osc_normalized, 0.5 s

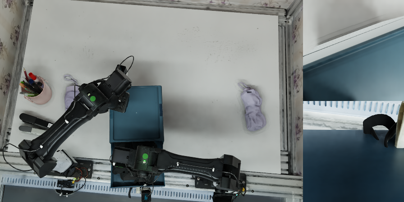R 14 -8 185, -3 2 -100, -12 99 2, 47. L 236 97 236, 26 -21 -94, -23 -96 15, 4. Camera -83 -37 1455, 26 2 -97, 8 -100 0

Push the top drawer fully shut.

[-0.003, -0.001, 0.001, 0.009, 0.002, 0.003, 0.94, 0.002, -0.002, 0.001, 0.006, -0.004, 0.000, 0.93]
